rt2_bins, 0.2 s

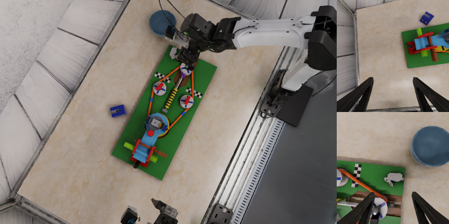R 428 -260 81, 50 6 -87, 11 -99 -1, 76. L 273 299 212, 54 -1 -84, -14 -99 -8, 80. Camera 318 72 845, 6 -12 -99, -89 -46 0

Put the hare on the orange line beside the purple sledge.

0 128 127 128 128 128 128 47 128 128 128 128 128 128 36
